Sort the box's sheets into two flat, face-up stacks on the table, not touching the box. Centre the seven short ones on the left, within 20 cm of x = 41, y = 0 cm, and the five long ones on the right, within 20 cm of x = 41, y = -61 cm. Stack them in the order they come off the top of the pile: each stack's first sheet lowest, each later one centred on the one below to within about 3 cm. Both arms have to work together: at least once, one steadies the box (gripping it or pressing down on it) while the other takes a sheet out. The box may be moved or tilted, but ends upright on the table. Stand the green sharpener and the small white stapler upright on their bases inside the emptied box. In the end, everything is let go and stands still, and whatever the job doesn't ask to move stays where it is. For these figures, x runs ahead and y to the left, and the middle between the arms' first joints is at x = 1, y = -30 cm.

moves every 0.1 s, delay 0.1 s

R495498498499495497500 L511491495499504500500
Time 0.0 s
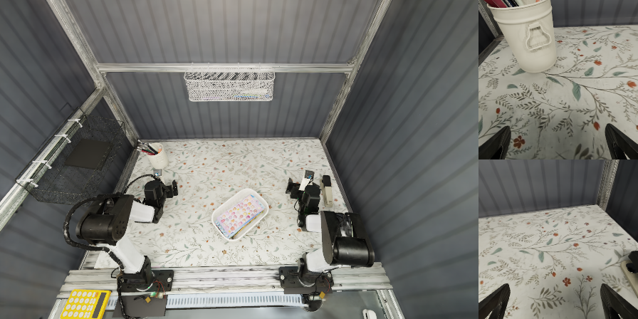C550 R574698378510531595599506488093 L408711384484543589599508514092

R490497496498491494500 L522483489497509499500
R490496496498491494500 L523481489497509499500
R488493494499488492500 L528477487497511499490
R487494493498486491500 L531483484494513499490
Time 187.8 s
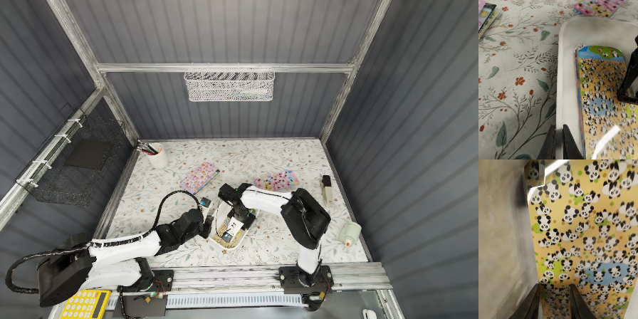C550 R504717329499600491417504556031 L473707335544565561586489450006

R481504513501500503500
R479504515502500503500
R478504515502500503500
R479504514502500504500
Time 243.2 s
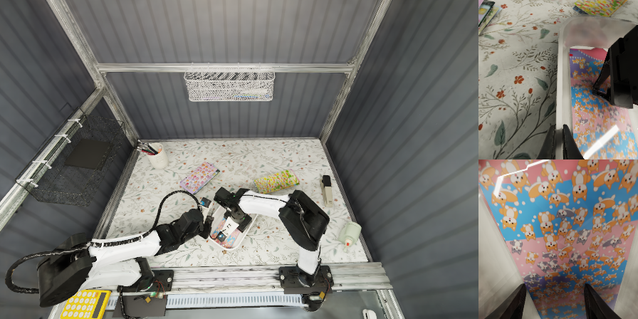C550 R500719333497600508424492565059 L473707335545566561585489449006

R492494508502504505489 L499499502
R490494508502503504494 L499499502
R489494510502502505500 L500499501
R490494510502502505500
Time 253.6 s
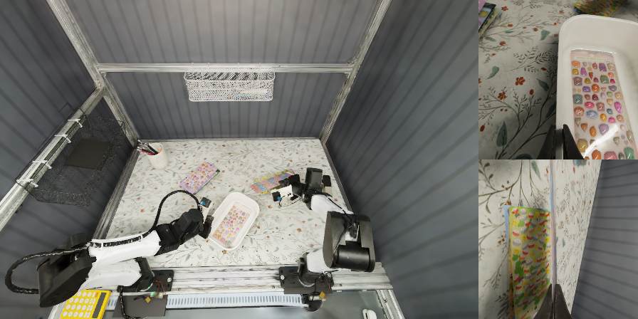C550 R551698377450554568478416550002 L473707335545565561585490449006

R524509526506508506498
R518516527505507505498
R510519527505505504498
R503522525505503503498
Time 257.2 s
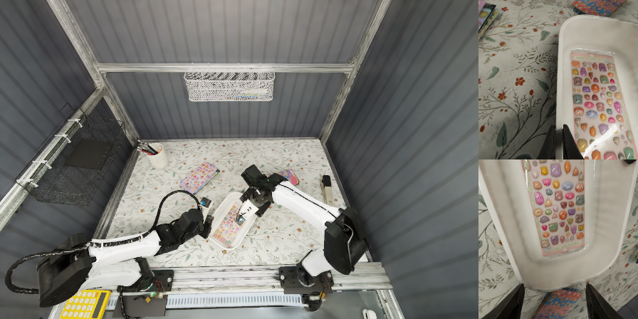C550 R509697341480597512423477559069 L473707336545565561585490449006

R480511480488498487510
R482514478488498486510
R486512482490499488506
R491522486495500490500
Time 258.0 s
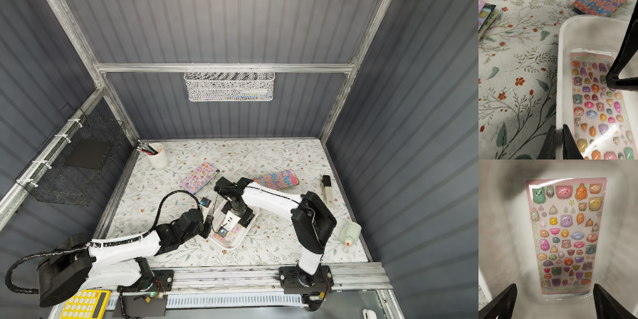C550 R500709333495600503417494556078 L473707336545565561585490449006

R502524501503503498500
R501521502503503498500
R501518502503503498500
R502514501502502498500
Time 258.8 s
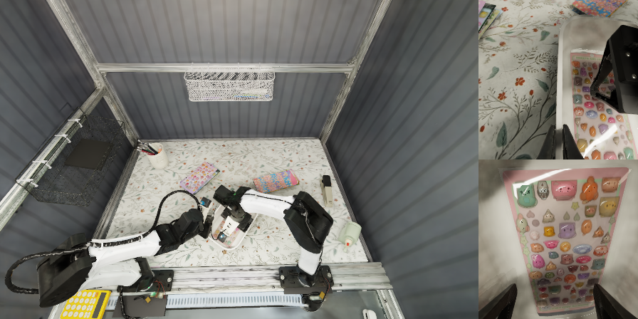C550 R499715334494599508418490556078 L473707336545565561585490449006

R504513499498502497500
R504512498498502497500
R504509498498502497500
R505508498498502497500
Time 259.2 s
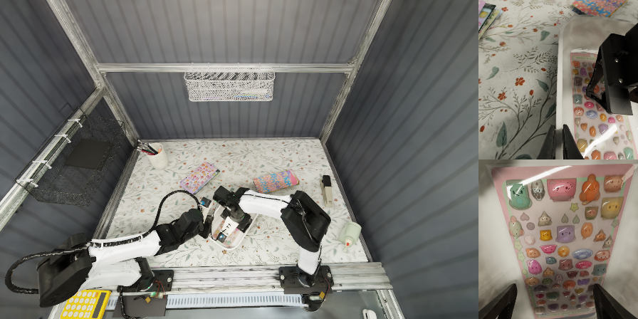C550 R498717334494599509418490556078 L473707336545565561585490449006

R505507498498502497500
R505506497498502497500
R506506497498502497500
R506506497498501497500
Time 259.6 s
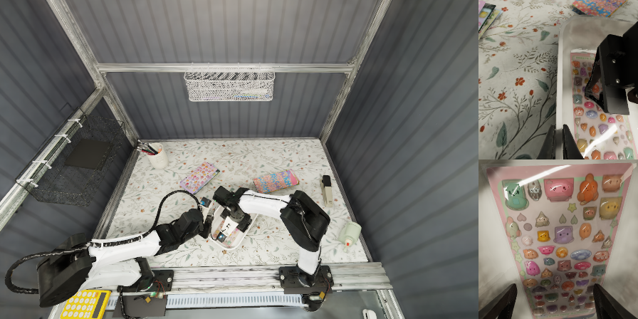C550 R498718334494599509418490557078 L473707336545565561585490449006

R506506497498501497500
R505504498498501497500
R504502498
R503500499
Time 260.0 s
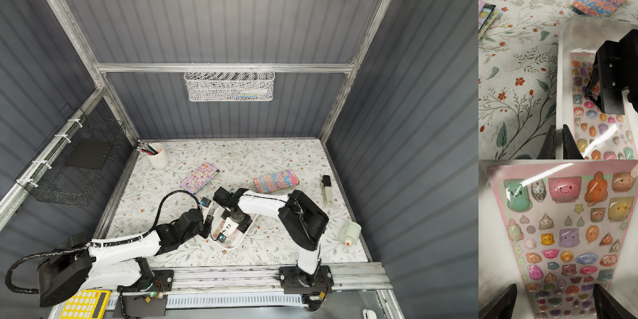C550 R499719334496600507418493557078 L473707335545565561585490448006

R502499500
hold
hold
hold
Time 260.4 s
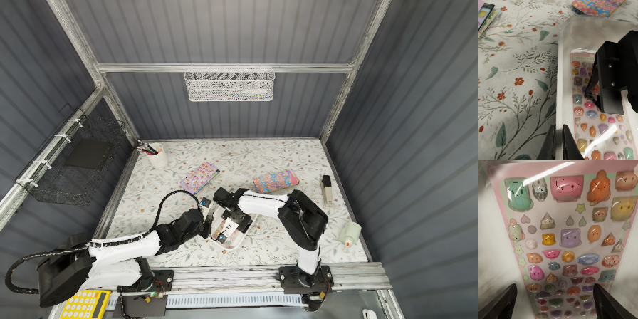C550 R499719333497600507418493557078 L473707335545565561585489448006

hold
hold
hold
R498497502502501503500
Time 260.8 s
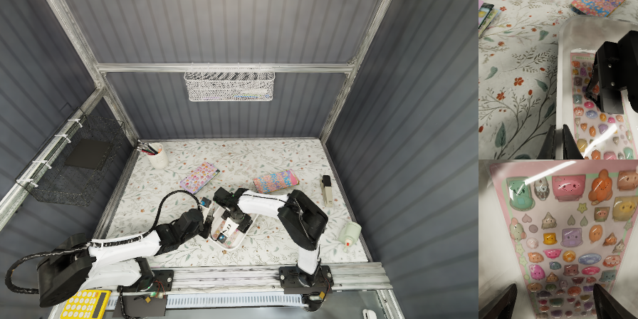C550 R500719333497600506418494558078 L473707335545565561585489448006

R497496503504502506500
R496496505503506506500
R495496507503509506500
R499496502502511505469
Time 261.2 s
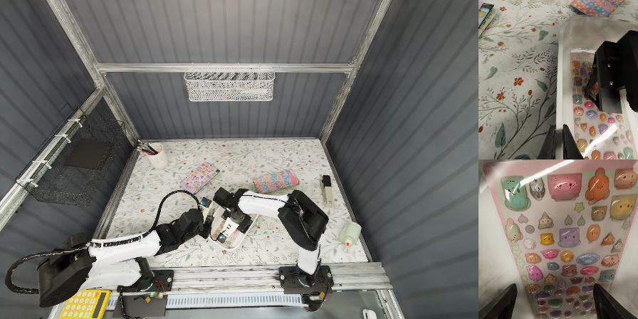C550 R499720334496600508421492561071 L473707335545565561585489448006

R503497499502511505469
R504497498502509505483
R498496502502506505500
R493496505502503505500
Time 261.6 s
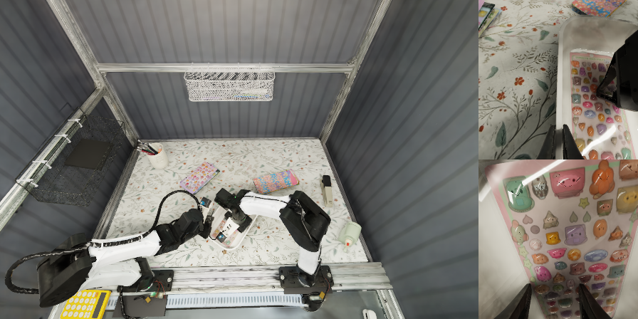C550 R501720333496600508426492567048 L473707335545565561585489449006

R490496508502502505500
R489496508502501505500
R487495510503501505500
R485496510503501505500
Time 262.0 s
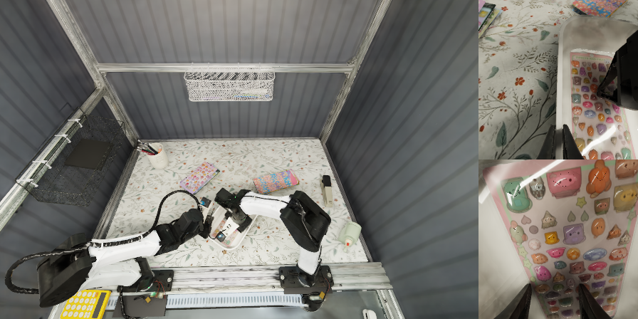C550 R500720333496600508427491567048 L473707336545565561585489449006

R486497509503501505500
R488497508502501505500
R489496508503501505500
R489496507503500505500
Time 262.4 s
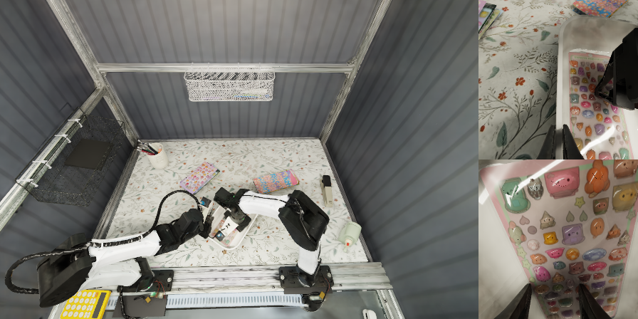C550 R500720334496600508427492568048 L473707336545565561585490449006

R489496507503500505500
R488496507503500505500
R489496507503500505500
R490496506502500505500
R491497506502500504500
R491497506502500504500
R491497504502500504500
R493498503501500504500
R493499502501500503500
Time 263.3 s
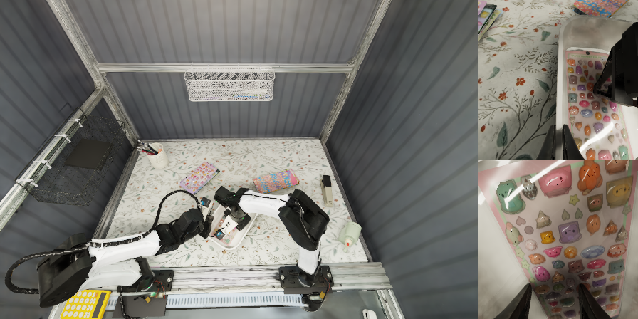C550 R499719335495600509428491568048 L473707336545565561585490449006

R493499502501500503500
R494499502501500503500
R494499502501500503500
R494499501
R494499501
R494499501
R495499501
R495499500
R496499500
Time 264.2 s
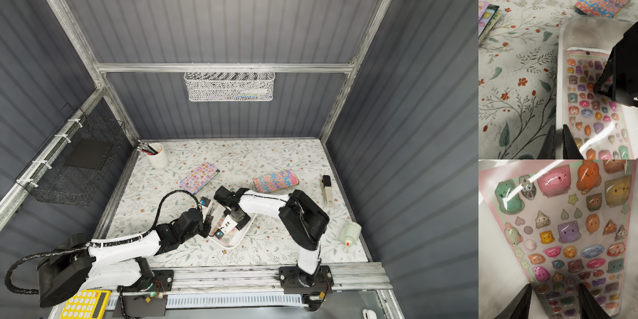C550 R499719336495599510428489568048 L472707336544565562586490450006

R496499500 L501501498
R496499499 L501501498
R496499499 L501501498
R497499499 L501501498
R497499499 L502501498
R497499499 L502501498
R497500499 L502501498
R497499499 L502501498
R497500499 L502501498
R497500499 L502501498
R497497499499499504500 L502501498
R497494499498499507500 L502501498
R497491498495498510494 L502501498
R497489498492497514494 L502501498
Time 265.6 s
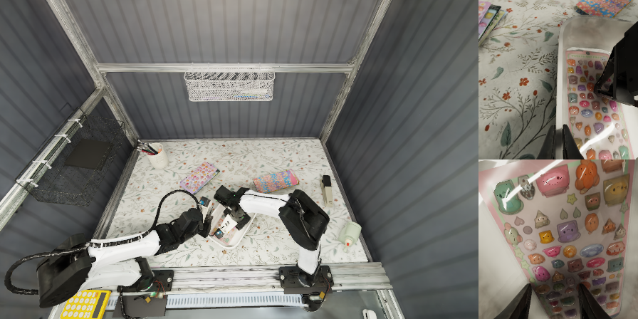C550 R499719336491599507429488569045 L472707337543565563586491450006

R496486498489495516492 L502501498
R495484497488493517495 L503501497
R495482496490491520494 L504502496
R494480495493489523500 L504502495
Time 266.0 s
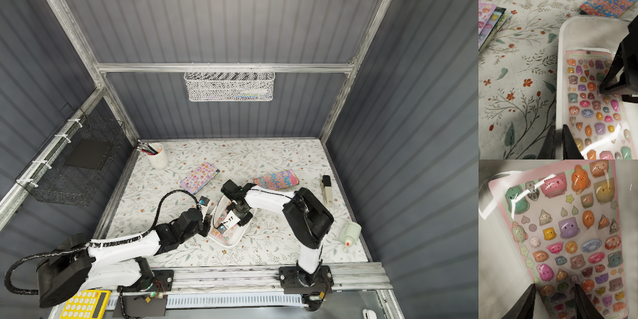C550 R499718337479598497430487570039 L471707337542565564587492452006

R493476495500487525494 L505502495
R492473496506485527500 L505502495
R490472500513485525494 L504502495
R488471504517485524500 L504502495
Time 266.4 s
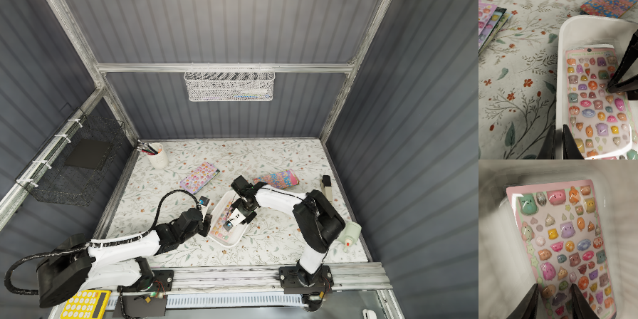C550 R497712336456590496430469564032 L471707337542565564587491452006

R490475508520488521494 L504502496
R489476513522490520500 L504502496
R488480515523494519494 L504502496
R486482517524497518500 L504501496
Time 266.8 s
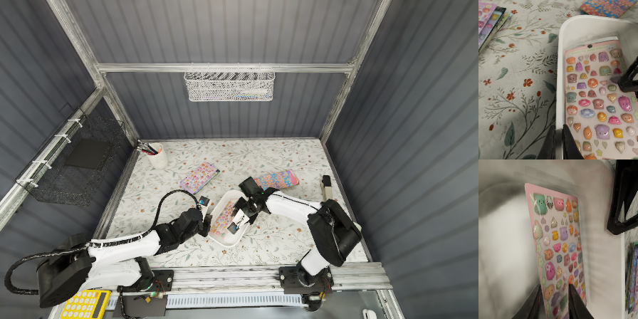C550 R492704339437577508435441548026 L473707335545566560585489448006

R500499506513499506500 L497499503
R507512499503500497500 L491499507502494502494
R512520494497500491488 L491499508503493502494
R517527489494501488488 L491499508503494502494
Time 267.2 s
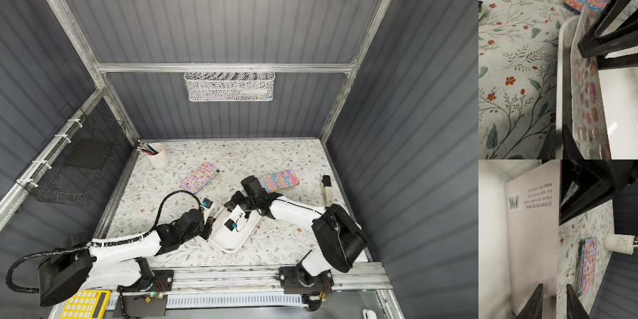C550 R487698344426564519445425537019 L474707334548566558583488446006

R520530486492501487481 L492499506502495501494
R523531485492501487487 L495499504501496501494
R528520482491501486494 L497499502
R533508479491501485494 L497499502
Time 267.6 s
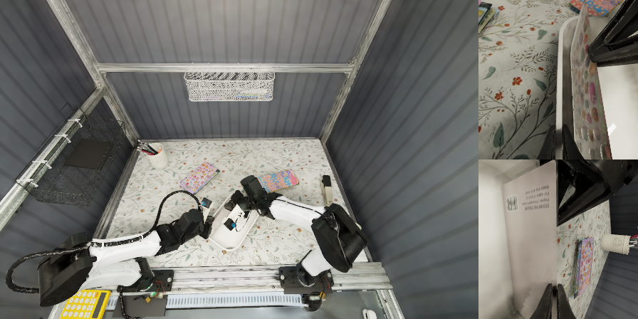C550 R487698344425564520445425536006 L473707335545565561585489448006

R540493476492501486494 L497499502
R543479477493501489494 L498499501
R544475478495501492494
R544480477495501493494
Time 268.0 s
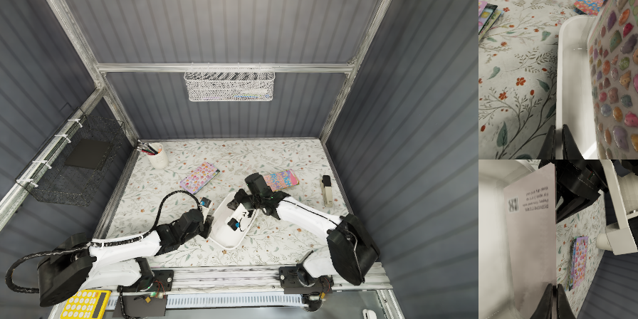C550 R493686342425563522446423534006 L473707336544565562586490450006

R535498476492500492495
R527513480491500490495
R522524484489500488495
R520526486490501488495
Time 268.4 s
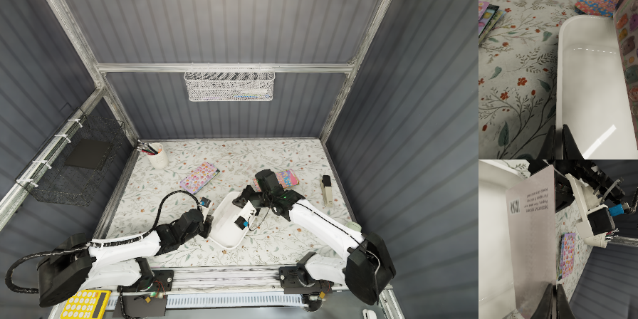C550 R496680339423560521448421532006 L472707336544565562586490450006

R520525488491502488495
R519524489491502488495
R518523489491502489495
R516520490492502490495
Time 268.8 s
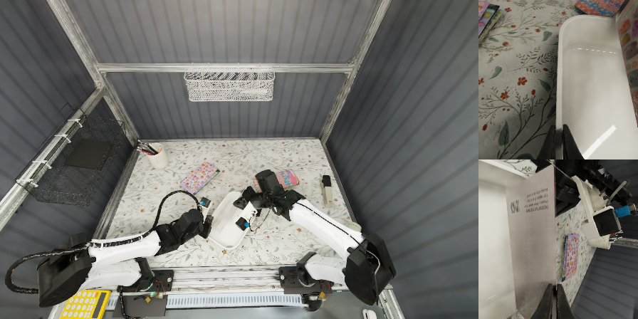C550 R498681339424562520446423534006 L472707336544565562586490450006

R513517491493502491495
R510514491494501493495
R507510493495501495495
R505506494497500497495
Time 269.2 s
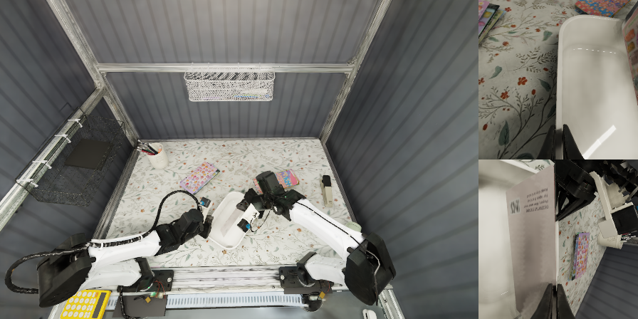C550 R501685337429568518441429538006 L472707336543565562586490450006

R502503496
R501501498
hold
hold
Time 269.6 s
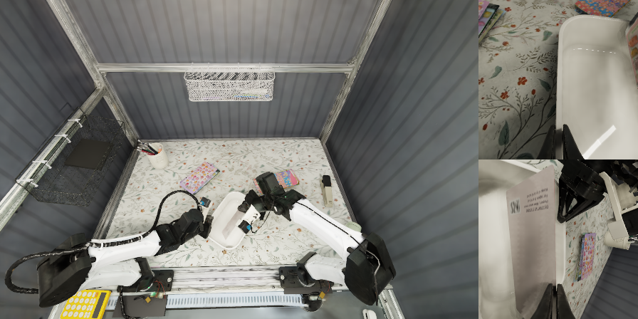C550 R502686336430569517440430539006 L472707336543565562586490450006

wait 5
R493505504502499506495
R487511508503498510495
R480519512504496516495
R475522515505495520495
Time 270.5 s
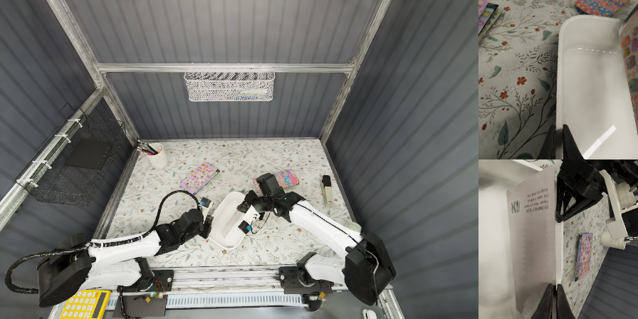C550 R500689338426565518444425536006 L472707336544565562586490450006

R473520517506495521495
R472512517507495522495
R477502514507496518495
R483499510505498513495
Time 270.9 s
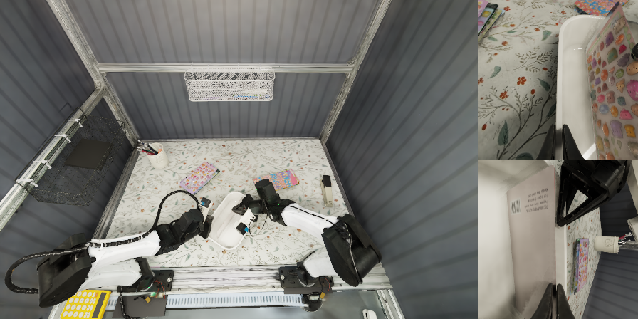C550 R494698342416552518455416530005 L472707336544565562586490450006

R490500504502499508495
R494503501500499505495
R496505499498499503495
R497506498497499502495
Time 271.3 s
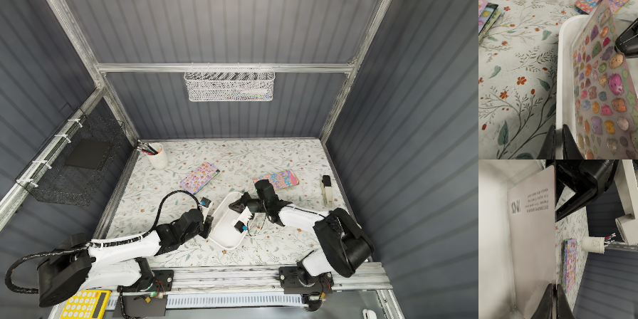C550 R491696344413546520460412526005 L472707336544565562586490450006

R498506498497500502519
R498506497497500501519
R499507497497500501515
R500508497496500500500
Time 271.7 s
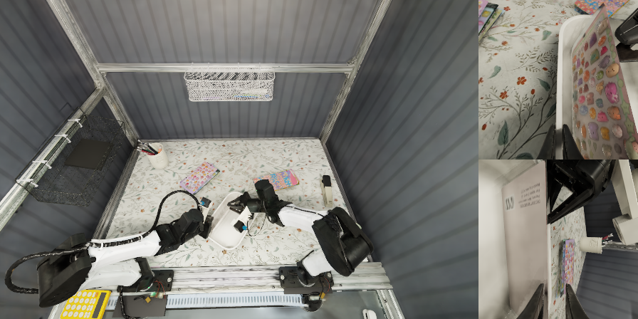C550 R491696344413544520461412526022 L472707336544565562586490450006

R500506498497500500500
R500503498
R499503499498501496500
R499505500498503491500
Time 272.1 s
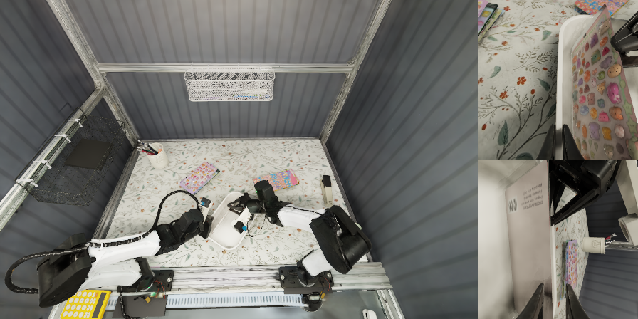C550 R491698344413545519461412529022 L472707336544565562586490450006

R498507502498505487500
R497505504499507484500
R500506505498506483500
R504508504496505484500
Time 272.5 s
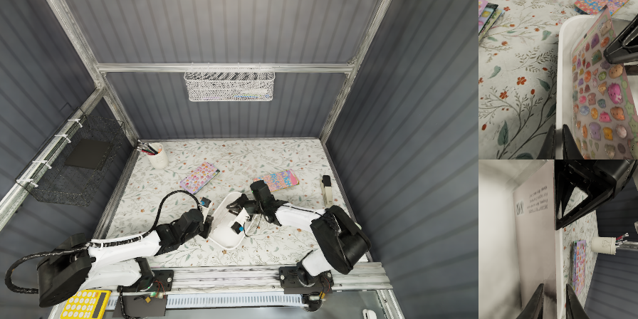C550 R490700343420556519452419534022 L473707336544565562586490450006

R507510503495504484500
R507511501496502486500
R507512498494501485500
R507512497494500484500
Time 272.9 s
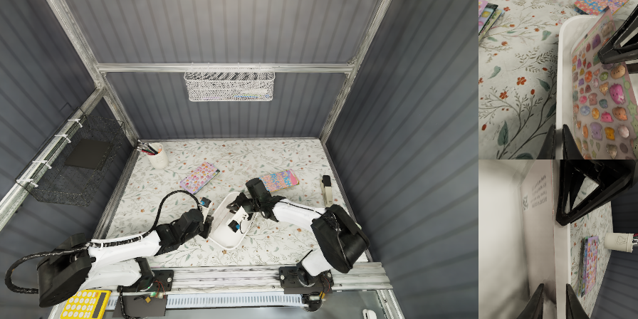C550 R491703343427566517444428541022 L473707336544565562586490449006

R506508497495499485500
R505506498497499489500
R505505497499499492500
R504504498501499494500
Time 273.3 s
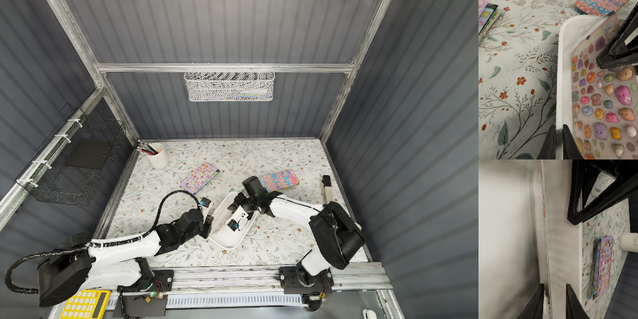C550 R492704343432572514439434544022 L473707336544565562586490449006

R502501500502498495500
R501500500502498496500
R501499501502499497500
R500498502
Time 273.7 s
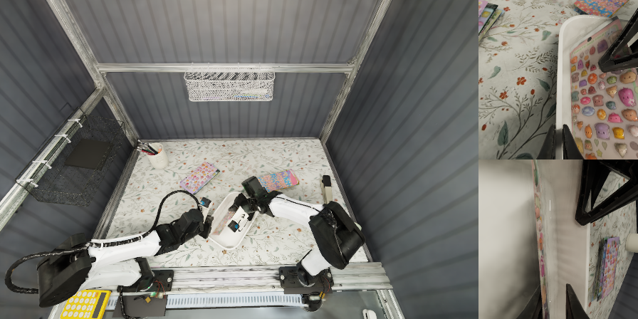C550 R493705342435574513436436543022 L473707336544565562586490449006

hold
R499498501
hold
hold
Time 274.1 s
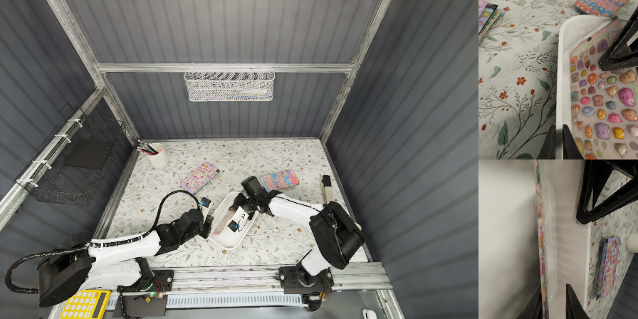C550 R493705342435575514436436543022 L473707336544565562586490449006

hold
R502501499500500501486
R504504497500500501486
R505504496500500501483
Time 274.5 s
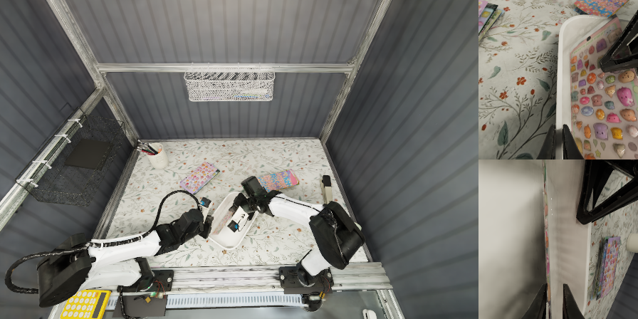C550 R493705342436575514435437543006 L472707336544565562586490450006

R506505496500500501491
R505501497
R503497498
R507485496501500503500
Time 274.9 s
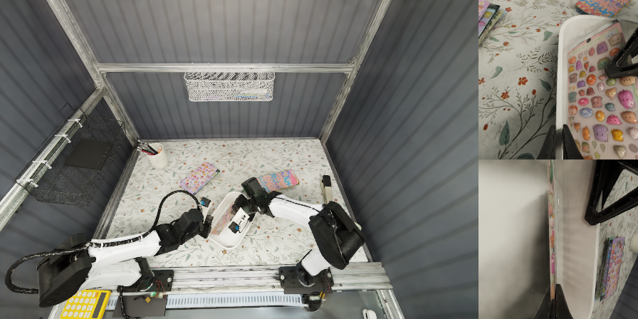C550 R494706342436576514435438543003 L472707336543565562586491450006

R511473494501500503498
R515459490502500505498
R517451488503499506498
R517451488502499507498
